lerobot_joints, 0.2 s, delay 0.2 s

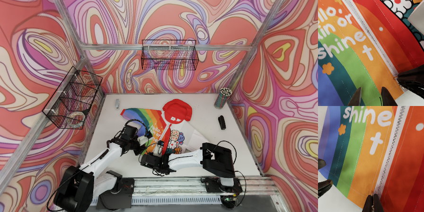R joints 79 114 65 -11 29 90, 166 113 30, 57 32 -76, -17 -85 -49, 2. L joints -23 65 30 -27 22 34, 212 150 73, 27 -51 -82, -88 -48 1, 24. Camera -126 66 878, 64 -1 -77, -1 -100 0
{"right_j1.pos": 79.4, "right_j2.pos": 113.9, "right_j3.pos": 64.6, "right_j4.pos": -10.9, "right_j5.pos": 28.9, "right_j6.pos": 90.1, "right_grip.pos": 2, "left_j1.pos": -22.7, "left_j2.pos": 65.4, "left_j3.pos": 30.5, "left_j4.pos": -27.3, "left_j5.pos": 21.9, "left_j6.pos": 34.2, "left_grip.pos": 26}

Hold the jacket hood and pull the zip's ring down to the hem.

{"right_j1.pos": 79.5, "right_j2.pos": 113.7, "right_j3.pos": 64.6, "right_j4.pos": -10.6, "right_j5.pos": 29.0, "right_j6.pos": 90.1, "right_grip.pos": 0, "left_j1.pos": -22.6, "left_j2.pos": 65.5, "left_j3.pos": 30.6, "left_j4.pos": -27.3, "left_j5.pos": 21.8, "left_j6.pos": 34.3, "left_grip.pos": 26}
